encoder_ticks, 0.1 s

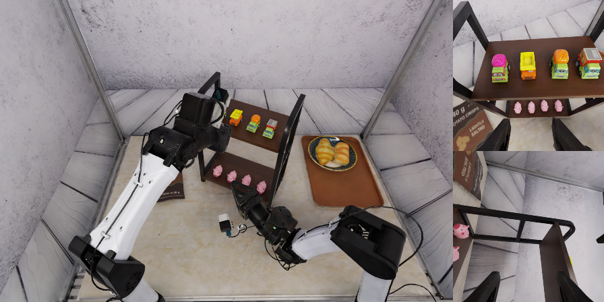R joints 54 106 39 74 15 -102, 318 56 203, 78 61 13, -21 6 98, 59. L joints -30 91 111 -53 -3 0, 384 98 394, 76 -37 -54, -46 -89 -3, 42. Camera -147 86 893, 67 0 -74, -1 -100 0
2666,3255,2491,2895,2223,889,59,1706,3081,3307,1444,2016,2050,42

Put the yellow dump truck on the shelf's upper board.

2666,3255,2491,2895,2223,889,59,1706,3078,3305,1447,2013,2046,43
